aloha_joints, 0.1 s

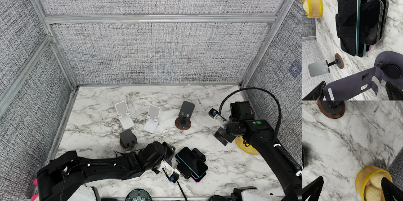R joints 6 68 54 -46 2 -42, 295 -281 169, 52 1 -86, 63 -68 37, 91. L joints -61 82 35 6 -6 83, 197 -19 98, 45 -61 -65, -41 51 -76, 91. Camera -140 57 896, 64 0 -77, -1 -100 -1
[-1.065, 1.425, 0.616, 0.099, -0.101, 1.454, 0.99, 0.099, 1.179, 0.946, -0.800, 0.027, -0.738, 0.99]

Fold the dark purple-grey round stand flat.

[-1.063, 1.435, 0.566, 0.214, -0.113, 1.458, 1.00, 0.099, 1.179, 0.946, -0.800, 0.027, -0.738, 1.00]
